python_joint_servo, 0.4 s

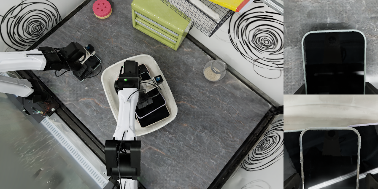R joints 42 118 92 -56 19 63, 350 -59 69, 31 -14 -94, -38 -92 1, 94. L joints -13 76 33 -27 -5 -14, 257 255 22, 35 0 -94, 0 -100 1, 74. Camera 187 -200 902, 18 17 -97, 68 -73 0
right.servo_j([0.734, 2.055, 1.611, -0.980, 0.323, 1.094])
right.gripper.move(0.094)
left.servo_j([-0.233, 1.328, 0.571, -0.465, -0.081, -0.236])
left.gripper.move(0.074)

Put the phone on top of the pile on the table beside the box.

right.servo_j([0.734, 2.059, 1.609, -0.972, 0.309, 1.080])
left.servo_j([-0.226, 1.336, 0.543, -0.453, -0.071, -0.223])
left.gripper.move(0.062)
